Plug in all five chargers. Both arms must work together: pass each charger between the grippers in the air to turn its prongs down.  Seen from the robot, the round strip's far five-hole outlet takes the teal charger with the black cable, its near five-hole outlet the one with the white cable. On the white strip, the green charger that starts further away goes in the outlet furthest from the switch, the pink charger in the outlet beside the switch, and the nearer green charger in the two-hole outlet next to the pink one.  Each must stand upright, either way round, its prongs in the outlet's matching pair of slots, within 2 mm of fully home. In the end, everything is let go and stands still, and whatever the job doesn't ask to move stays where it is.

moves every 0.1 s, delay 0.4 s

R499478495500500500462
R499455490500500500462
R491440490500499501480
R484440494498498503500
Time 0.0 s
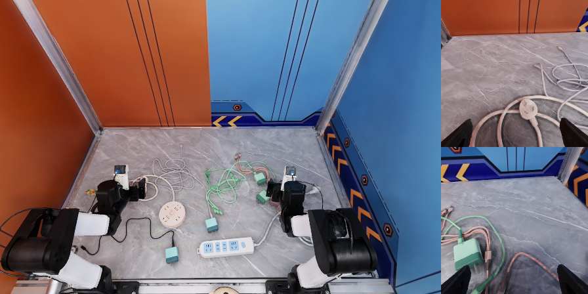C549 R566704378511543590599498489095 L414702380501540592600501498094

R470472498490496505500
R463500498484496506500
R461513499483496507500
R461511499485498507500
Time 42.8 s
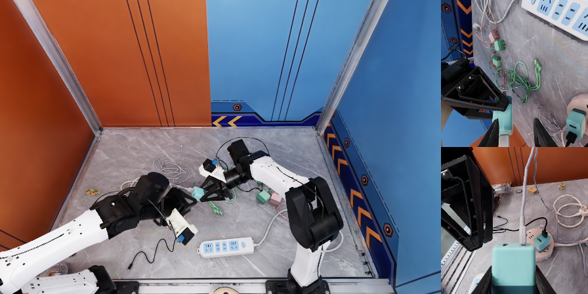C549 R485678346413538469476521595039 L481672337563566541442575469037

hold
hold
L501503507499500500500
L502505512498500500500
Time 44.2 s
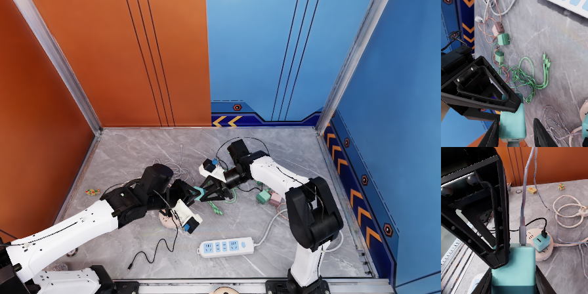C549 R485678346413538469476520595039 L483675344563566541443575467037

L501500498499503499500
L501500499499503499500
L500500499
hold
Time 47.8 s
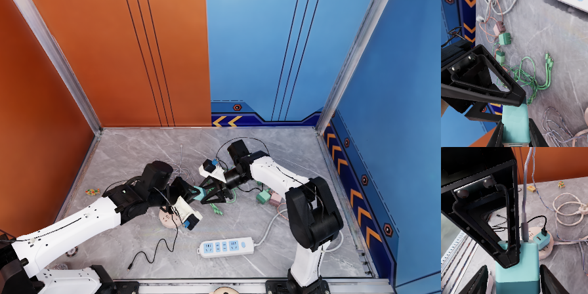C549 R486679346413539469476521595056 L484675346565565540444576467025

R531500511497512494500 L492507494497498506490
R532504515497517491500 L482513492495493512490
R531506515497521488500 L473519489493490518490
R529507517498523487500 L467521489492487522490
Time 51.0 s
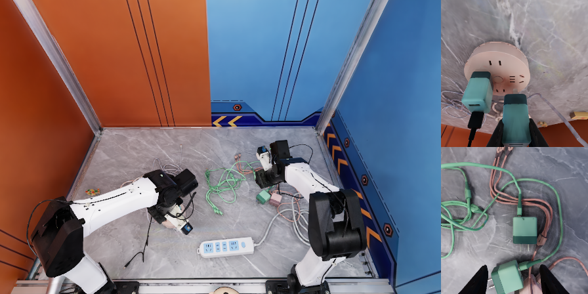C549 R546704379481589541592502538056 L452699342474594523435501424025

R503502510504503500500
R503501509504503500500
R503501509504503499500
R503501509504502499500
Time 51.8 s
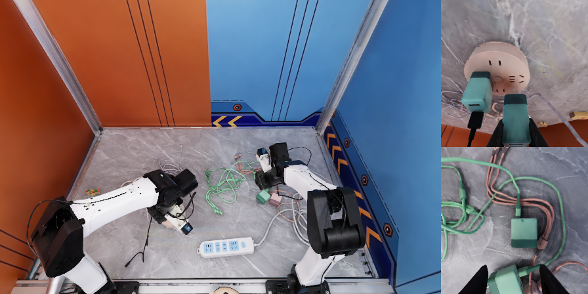C549 R546707380482589542593501537056 L452699342474594523435501424025

R501499502
hold
hold
hold
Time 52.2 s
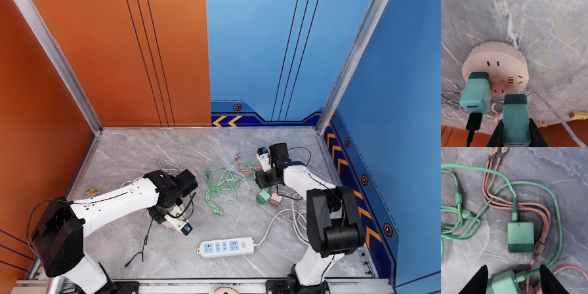C549 R546707382483588544593500536056 L451699342474594523435500424025

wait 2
R501508504500498500500 L502503502
R502515510 L503506503500501500490
R501518511 L504510504
R498514510501497500500 L505513504499502500490
R494509511503496500500 L504511504
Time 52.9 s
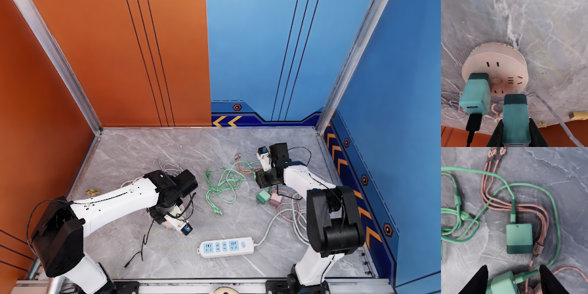C549 R547707382483588545593500536056 L452699342474594522435500424025

R494509511503496501500 L504510503
R494508509502496501500 L503508502
R494507507502497501500 L502507502
R493504507502497501500 L501507501
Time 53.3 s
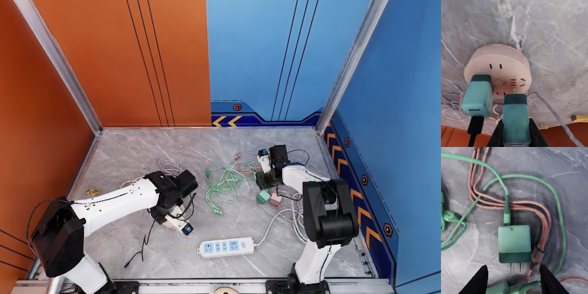C549 R548714384484589543594501535056 L452701343476594523435502424025

R493504507503497501500 L501507501
R493506506502497501500 L501506501
R493506506502497501500 L501503501
R493507505501497500500
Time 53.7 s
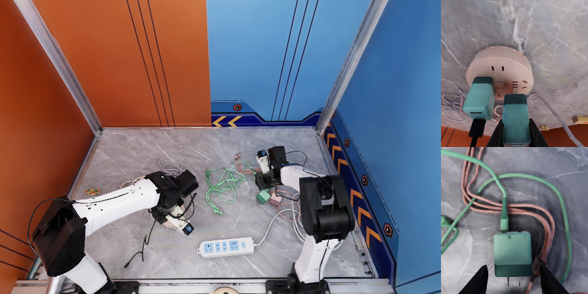C549 R548717386484589543594500535056 L453701343476594523435502424025

R494506504501497500500
R494502503501497500500
R494499503501497501500
R494498502501497501500
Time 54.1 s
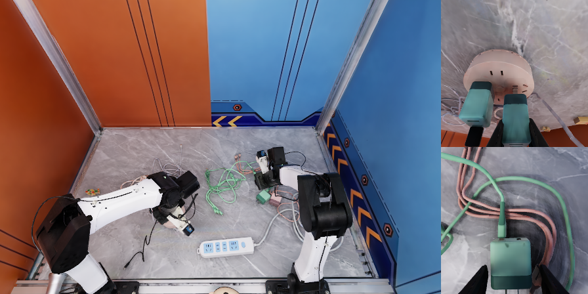C549 R547720388483588544594500535056 L453703343475594522434500425025

R494498502501497500500
R494498502501497500500
R494498502501497501500
R495498502
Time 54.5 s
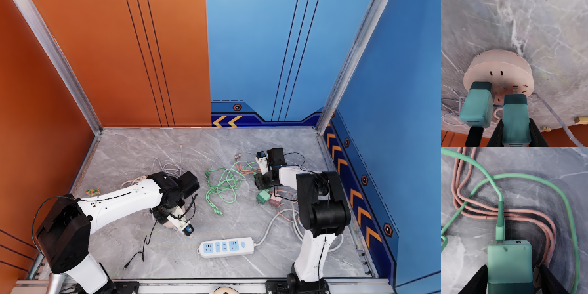C549 R547721388483589543594500535056 L453703343475594522434500425025

R495498502
R496498502
R497498502
R498498502
R499498502
R499498502
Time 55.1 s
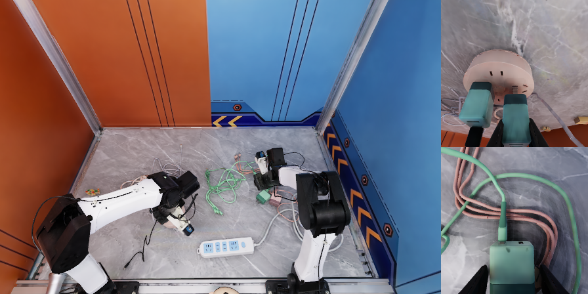C549 R547721388483588543593500537056 L453703343475594522434500425025

R500498501
R500499501
hold
hold
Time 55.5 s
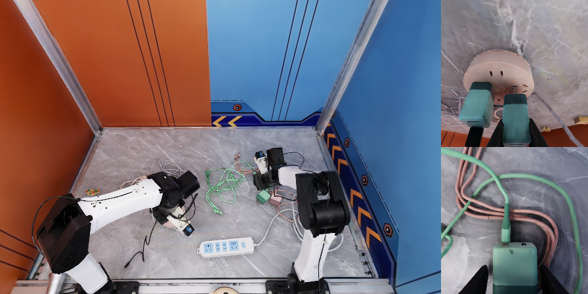C549 R546721388481588543593501538056 L453703343475594522434500425025

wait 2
R503501500500501499471 L500500500
R504501501500501499471 L500501500
R504501501500501499484 L500503500
R504501501500501499489 L500504500
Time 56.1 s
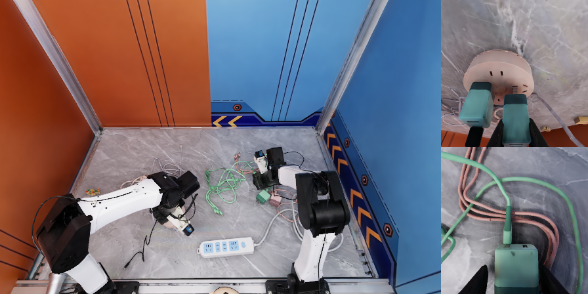C549 R546720388481588544593501538056 L453703343475594522434500425025

R504501500500501499489 L500505500
R504501500500501499489 L500506500
R504501500 L499509499
R503501500 L499511499
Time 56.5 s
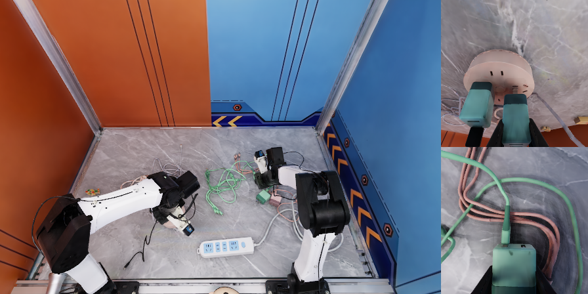C549 R546720388481588544593501538039 L453703343475594522434500425025

R503501500 L498515498
R502501500 L496518497
R502501500 L496520496
L495522495
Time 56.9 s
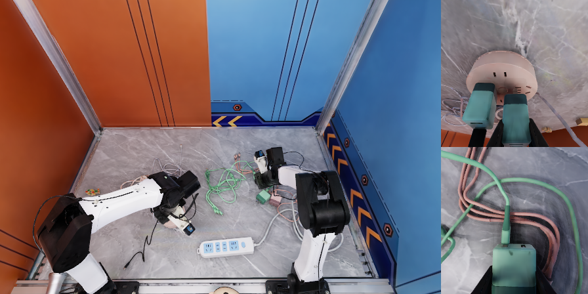C549 R546720388481588544593501538039 L454704344476594523434501425025

L495525495
L494528495
L494531495498499502490
L494530495497499502490
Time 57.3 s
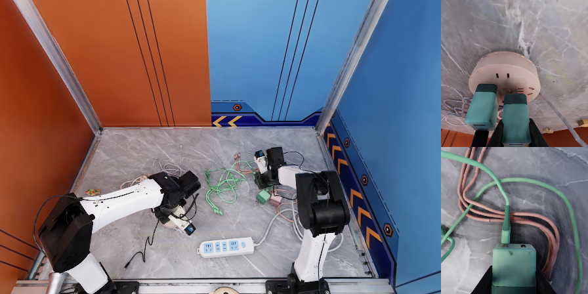C549 R546720388481588544593501538039 L454704344476594524434502425025

L494530496497499502490
L494530496496499502490
L494530496496499502490
L494530495496499502490
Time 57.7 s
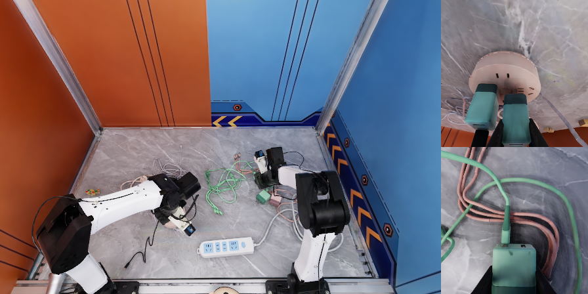C549 R546720388481588544593501538039 L454704344476594526433503426025

L494530495496499502490
L494530495496499502490
L494530496496499502490
L494530495496499502490
L494530495496499502490
L494530495496498502490
L494530495496498502490
L494530495496499502490
L494530495496499502490
R500500500 L500500500500500500490
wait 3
L501499500
L500496500
L499496498498499500490
L497496496497499501490
L495498496496499501490
L494501495496499502490
L494501496497499502490
L495501497
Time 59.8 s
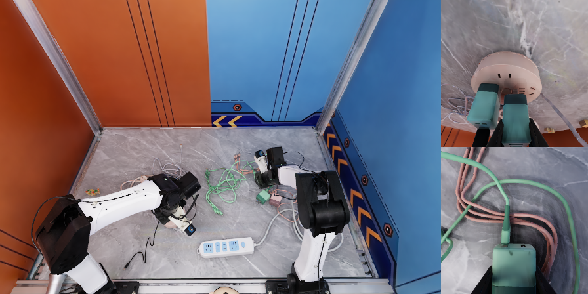C549 R546720389482588544593500538039 L455703344477594525433504426025

L495500498
L495499498
L495499498
L495499498
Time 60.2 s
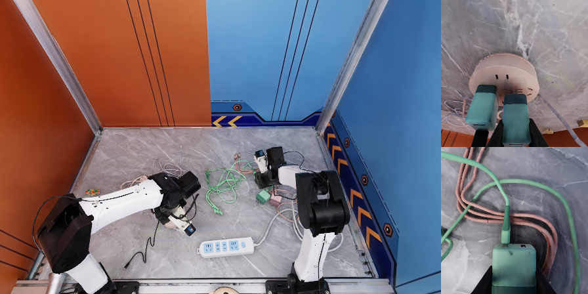C549 R546720389482588544593501538039 L454704344477594523433502425025

L496500497
L496500497
L497500497
L497500498
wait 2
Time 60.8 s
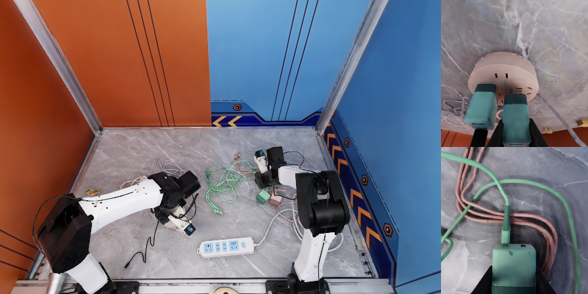C549 R546720389482588544593501538039 L454703343476594523434501425025

hold
hold
L500501500
hold
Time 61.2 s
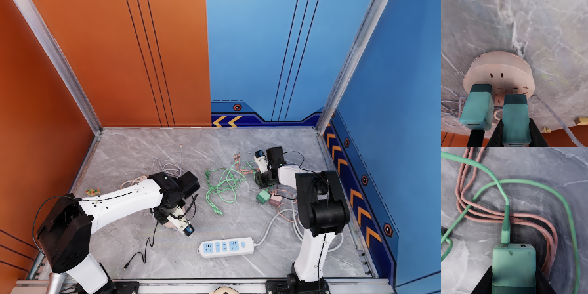C549 R546720389482588544593501538039 L453704343475594522434500425025

L500502500
L500503500
L500504500
L500505500
L500506499
L499507499
L499506499
L500505500
L500503500
L500503500
L500503500
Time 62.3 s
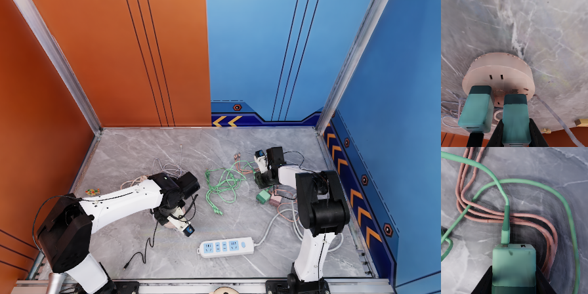C549 R546720389482588544593501538039 L453704343475594522434500425025

L500503500
L500503500
L500502500
hold
hold
